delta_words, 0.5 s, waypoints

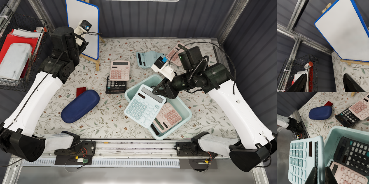R 68 580 307, -75 65 5, 44 44 78, 11. L -292 505 532, -30 28 91, 63 78 -3, 58. Camera 870, 0 89 46, 100 0 0

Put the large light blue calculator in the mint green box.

R right 88 down 41 near 17 tipnear 3 cw 25 tipright 2 close 11 L right 0 tipaway 0 open 1
